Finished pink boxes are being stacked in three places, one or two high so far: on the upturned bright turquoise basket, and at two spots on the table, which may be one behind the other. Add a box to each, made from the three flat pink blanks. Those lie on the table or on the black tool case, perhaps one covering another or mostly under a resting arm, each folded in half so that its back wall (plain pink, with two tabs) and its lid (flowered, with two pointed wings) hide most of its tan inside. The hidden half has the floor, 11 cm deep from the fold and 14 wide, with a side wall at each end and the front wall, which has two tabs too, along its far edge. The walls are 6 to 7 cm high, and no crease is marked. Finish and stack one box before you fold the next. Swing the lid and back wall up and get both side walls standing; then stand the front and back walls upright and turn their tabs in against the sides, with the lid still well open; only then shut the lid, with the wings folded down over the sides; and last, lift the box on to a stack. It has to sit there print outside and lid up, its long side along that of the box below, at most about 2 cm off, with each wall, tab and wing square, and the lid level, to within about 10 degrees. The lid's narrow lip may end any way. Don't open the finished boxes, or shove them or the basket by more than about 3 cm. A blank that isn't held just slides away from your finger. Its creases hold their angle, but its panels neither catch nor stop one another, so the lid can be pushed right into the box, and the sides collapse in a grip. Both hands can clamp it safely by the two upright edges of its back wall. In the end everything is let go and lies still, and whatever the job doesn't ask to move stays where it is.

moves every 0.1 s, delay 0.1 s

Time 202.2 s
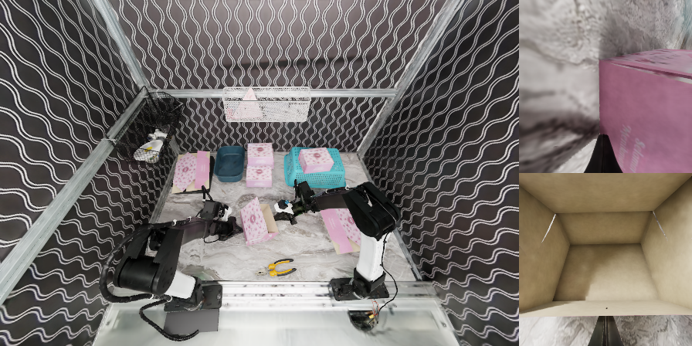C552 R514691331411539477475502597000 L481698321568572517569430521000

R492490499
R492490500
R493491500
R493491500
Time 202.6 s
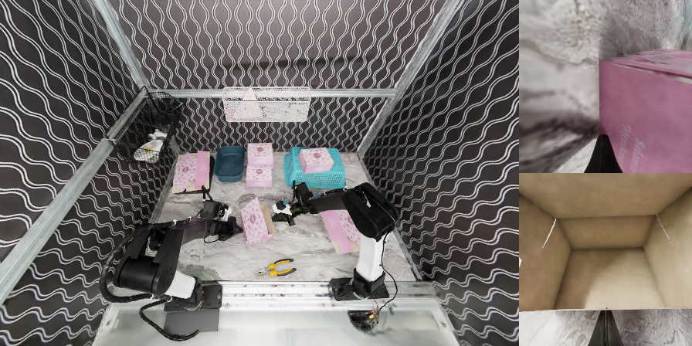C552 R512691330411538476475503597000 L481698321568572517569430521000

R494492500
R496492501
R497493501
R498493502
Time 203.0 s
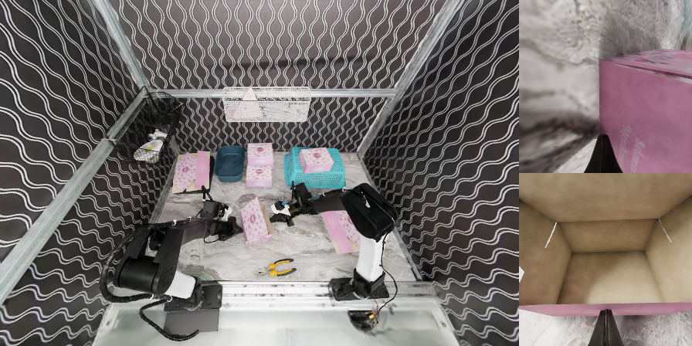C552 R510691330411538476475503597000 L481698321568572517569430521000

R498493502
R499493502
R499493502
R499493502
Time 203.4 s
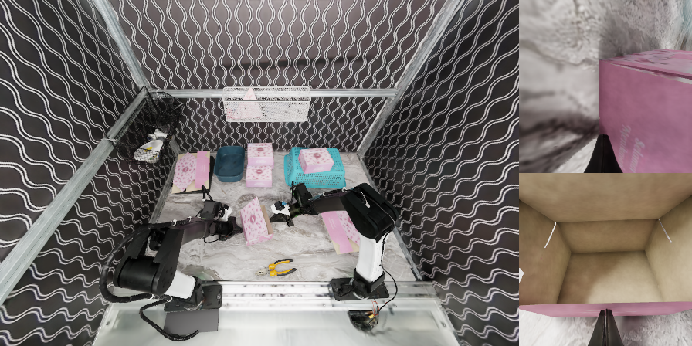C552 R510691330411538476475503597000 L481698321568572517569430521000

R499493502
R499494502
R499495501
R499497501
